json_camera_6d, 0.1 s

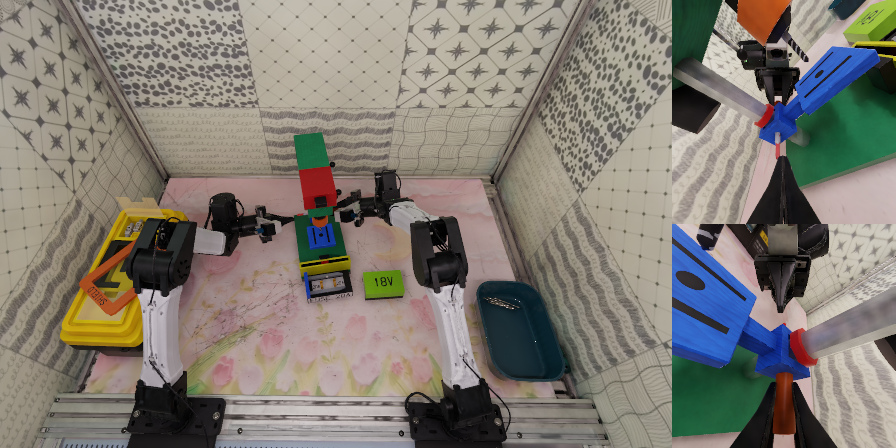R -13 -42 1034, -95 6 31, -13 -97 -22, 17. L -136 -13 1006, 94 -16 29, 10 97 21, 0. Camera 883, 0 -60 -80
{"right": {"position": [-0.013, -0.042, 1.034], "rotation": [-0.284, 0.249, -0.926, -0.134, -0.966, -0.219], "gripper": 0.017}, "left": {"position": [-0.136, -0.013, 1.006], "rotation": [0.315, 0.169, -0.934, 0.103, 0.972, 0.210], "gripper": 0.000}}

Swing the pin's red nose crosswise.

{"right": {"position": [-0.013, -0.042, 1.034], "rotation": [-0.285, 0.249, -0.926, -0.135, -0.966, -0.219], "gripper": 0.010}, "left": {"position": [-0.126, -0.021, 1.004], "rotation": [0.326, 0.179, -0.928, 0.114, 0.967, 0.227], "gripper": 0.000}}
